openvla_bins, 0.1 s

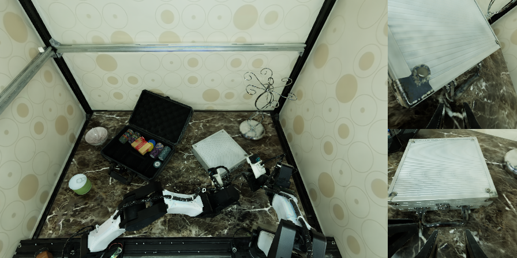R 236 194 882, -43 -17 89, 86 -39 34, 32. L 153 250 910, 40 -26 88, 81 -35 -47, 24. Camera 892, 1 -64 -77

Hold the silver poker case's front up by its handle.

128 128 128 128 128 128 91 128 128 130 128 128 128 65
